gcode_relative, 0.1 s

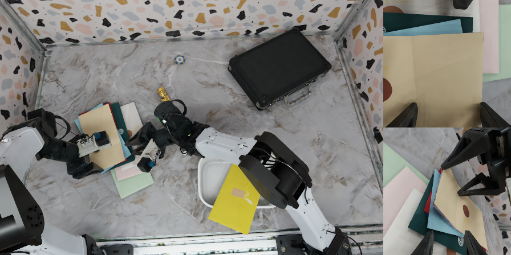R 310 205 55, -10 90 -42, 48 41 77, 34. L 282 316 34, 1 -47 -88, -95 -29 14, 67. Camera 51 38 828, 38 -2 -93, -5 -100 0

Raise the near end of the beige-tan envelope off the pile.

T1 G91 G1 X0.0 Y0.0 Z0.0 A0.0 B0.0 C0.0 S34.1
T2 G91 G1 X4.7 Y1.4 Z1.0 A-0.9 B2.5 C-0.2 S64.5
